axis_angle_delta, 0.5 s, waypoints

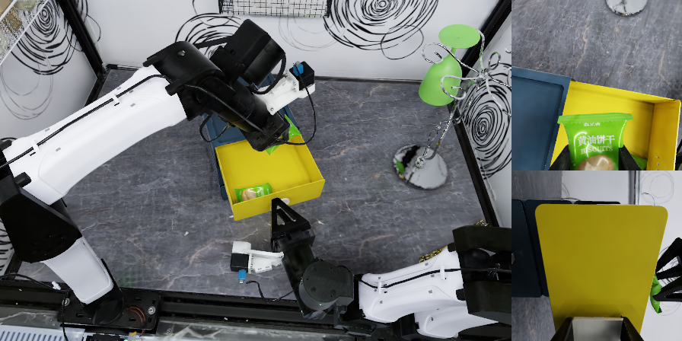R 169 -29 191, 92 39 0, 0 1 100, 36. L 280 -19 285, 32 -47 -82, -83 -56 -1, 37. Camera -117 -7 763, 54 4 -84, 7 -100 0

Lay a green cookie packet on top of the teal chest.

right position: 8.0 4.1 -0.3; rotation: -0.26 0.29 0.92 2.9; gripper: 2.5
left position: 12.7 11.5 -0.6; rotation: -0.04 0.19 0.98 7.0; gripper: 3.6
